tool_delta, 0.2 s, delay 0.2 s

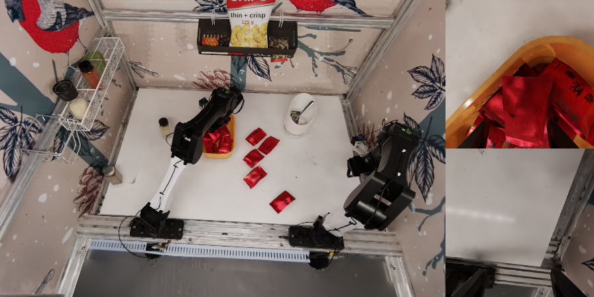R 505 816 371, 0 100 -1, 99 1 12, 61. L -47 904 648, -34 92 18, 70 13 70, 57. Camera 974, 0 86 51, 100 0 0

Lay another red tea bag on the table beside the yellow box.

R500500500500500500499 L485507528498492503495
